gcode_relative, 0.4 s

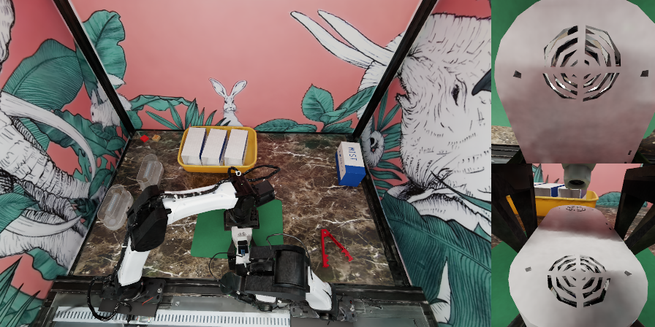R 179 -37 43, 97 16 -16, 17 -99 1, 61. L 212 -32 84, -2 2 -100, 15 -99 -2, 70. Camera -106 -73 878, 60 5 -80, 8 -100 0

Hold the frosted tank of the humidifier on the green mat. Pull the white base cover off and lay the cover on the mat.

T1 G91 G1 X0.0 Y0.0 Z0.0 A0.1 B0.0 C-0.1 S19.8
T2 G91 G1 X-0.8 Y-1.2 Z6.8 A-0.4 B1.4 C0.2 S28.7
